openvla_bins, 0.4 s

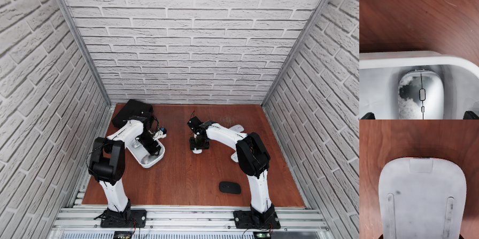R 104 170 961, -9 52 85, 99 -3 12, 56. L -151 169 910, 17 64 75, 65 50 -57, 83. Camera 881, 1 -63 -77

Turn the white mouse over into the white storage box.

124 117 93 133 83 167 136 151 109 100 109 156 81 228
